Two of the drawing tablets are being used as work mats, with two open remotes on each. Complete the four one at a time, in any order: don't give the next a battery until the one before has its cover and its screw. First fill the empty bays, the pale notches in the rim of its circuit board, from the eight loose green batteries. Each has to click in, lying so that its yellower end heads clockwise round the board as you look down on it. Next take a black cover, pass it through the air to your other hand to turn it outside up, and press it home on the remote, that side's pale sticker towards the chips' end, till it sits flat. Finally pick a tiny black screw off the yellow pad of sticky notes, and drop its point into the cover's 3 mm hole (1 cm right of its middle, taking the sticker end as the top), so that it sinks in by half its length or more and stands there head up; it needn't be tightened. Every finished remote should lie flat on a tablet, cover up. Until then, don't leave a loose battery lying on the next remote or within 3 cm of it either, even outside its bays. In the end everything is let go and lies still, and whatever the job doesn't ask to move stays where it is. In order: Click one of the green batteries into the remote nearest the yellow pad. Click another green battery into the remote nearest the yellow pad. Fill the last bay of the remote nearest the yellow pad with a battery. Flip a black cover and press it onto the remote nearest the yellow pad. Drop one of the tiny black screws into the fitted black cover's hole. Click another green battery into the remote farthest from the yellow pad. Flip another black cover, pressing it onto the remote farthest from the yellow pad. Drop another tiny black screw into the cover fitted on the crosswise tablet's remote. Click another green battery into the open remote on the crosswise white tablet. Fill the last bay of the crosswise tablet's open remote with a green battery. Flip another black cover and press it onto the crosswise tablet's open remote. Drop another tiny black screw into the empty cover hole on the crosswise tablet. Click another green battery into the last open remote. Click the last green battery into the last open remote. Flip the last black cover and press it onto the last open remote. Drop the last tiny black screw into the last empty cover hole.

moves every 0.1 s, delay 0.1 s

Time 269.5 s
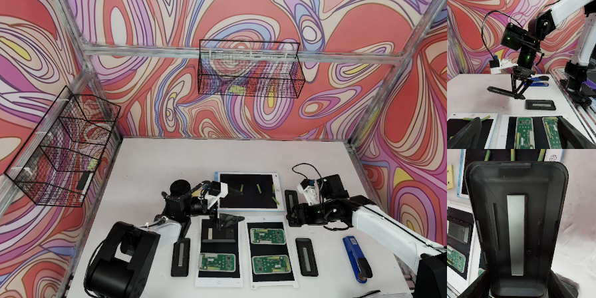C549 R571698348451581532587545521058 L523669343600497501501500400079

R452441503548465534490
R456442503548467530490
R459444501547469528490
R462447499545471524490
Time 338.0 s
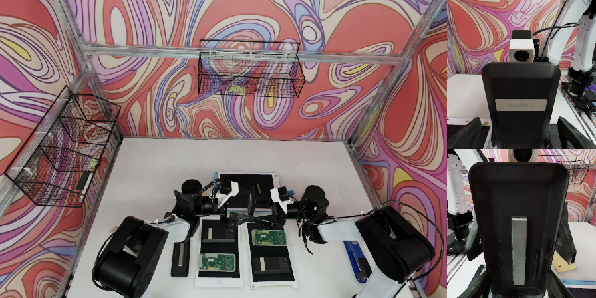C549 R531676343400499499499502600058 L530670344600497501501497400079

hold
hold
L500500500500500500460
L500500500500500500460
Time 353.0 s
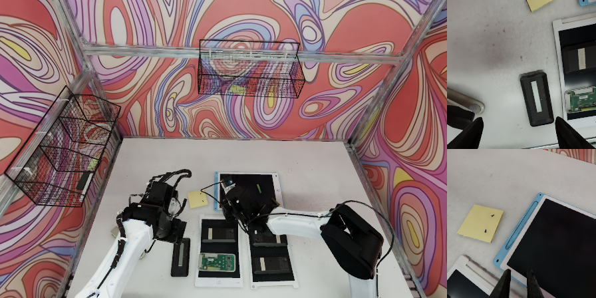C549 R510706370462561569588500548019 L465693332505596528598500481074

R431512519514485514500 L497510500498497501500
R455513511510489511500 L497509501
R471512506508491508500 L497509501
R482504503506494506500 L497508501
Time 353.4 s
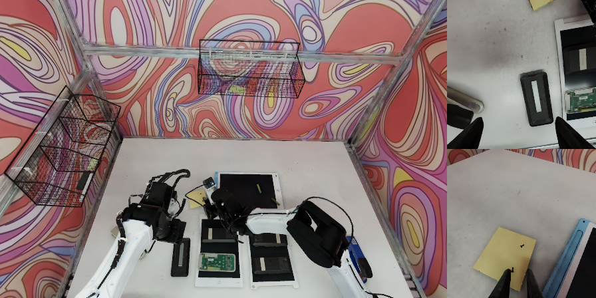C549 R493713376448551569581503559019 L465694332505596527598500483074

R487499502505496505500 L498507502
R490498502504498504500 L498504502
R491500502503498503500 L499502502
R492501501503498503500
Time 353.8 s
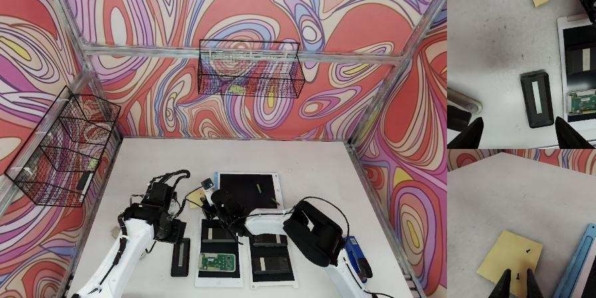C549 R491713376445548568579504561019 L465696332505596526599500484074

R492502501503498503500
R494503501
R496503500
R497500500
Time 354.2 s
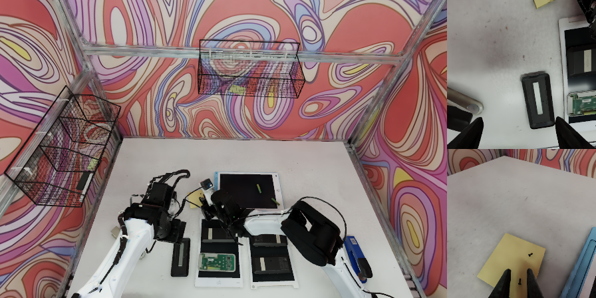C549 R490714377443545569578504562019 L464696332504596526599500484074

R498498500
R499498499
hold
R500502499
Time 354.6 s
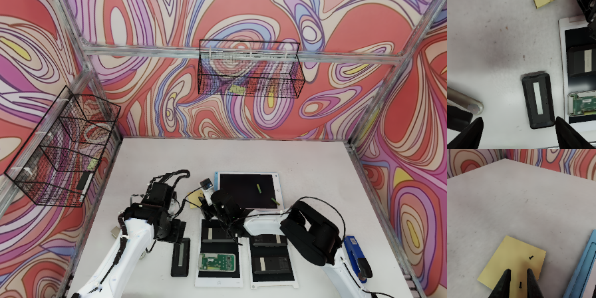C549 R489713377443544569578504562019 L464696332504596526599500484074

R500502498
R501501499
R501502499
R501502499
R501502499
R501502499
R501502499
R501502499
hold
R501502499
hold
R501502499
R502506498498502499500
R502510498498503498500
R503513498498503498500
R504514499498504498500
R505513501498505498500
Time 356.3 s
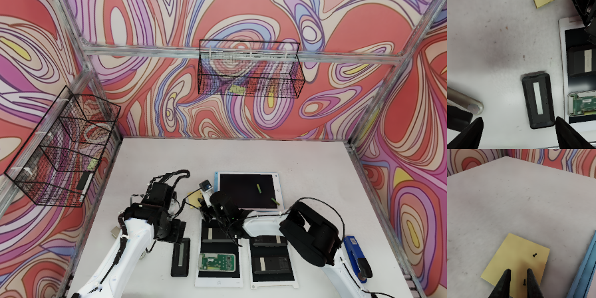C549 R489714376443545569578504562019 L464696332504596526599500484074

R505512502498505499500
R505509502498504499500
R504506503499503500500
R503504503499503500500
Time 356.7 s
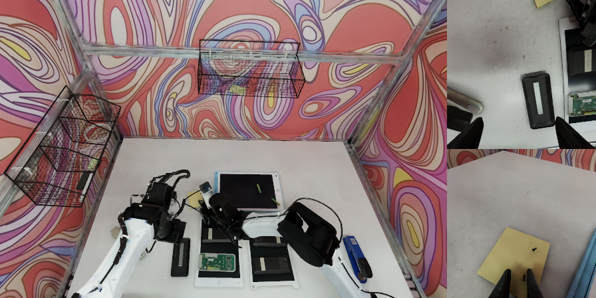C549 R489717375445546569579504561019 L464696332504596526599500484074

R503503503
R503503503
R503503503
R503503503
R502502502
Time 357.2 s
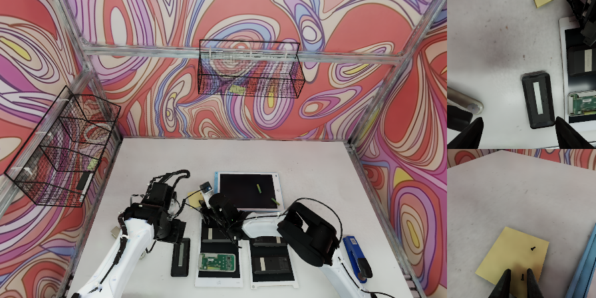C549 R490717376446547570580504560019 L464696332504596526599500484074

hold
R500499502
R500498501
R499498501
